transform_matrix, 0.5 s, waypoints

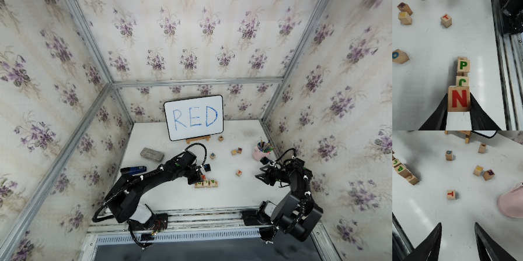R 206 -324 120, 49 51 -70, 71 -70 -1, 51. L 198 10 97, 3 -64 -77, -100 -6 2, 29. Camera -141 53 910, 66 -2 -76, -4 -100 0
right matrix: 0.495 0.715 0.494 0.206 0.500 -0.699 0.511 -0.324 0.710 -0.006 -0.704 0.120; gripper: 0.051
left matrix: 0.058 -0.998 0.028 0.198 -0.767 -0.062 -0.638 0.010 0.639 0.015 -0.769 0.097; gripper: 0.029

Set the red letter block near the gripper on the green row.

right matrix: 0.496 0.715 0.493 0.206 0.499 -0.699 0.512 -0.324 0.710 -0.008 -0.704 0.120; gripper: 0.052
left matrix: 0.012 -1.000 -0.006 0.190 -0.720 -0.004 -0.694 0.008 0.694 0.013 -0.720 0.099; gripper: 0.000
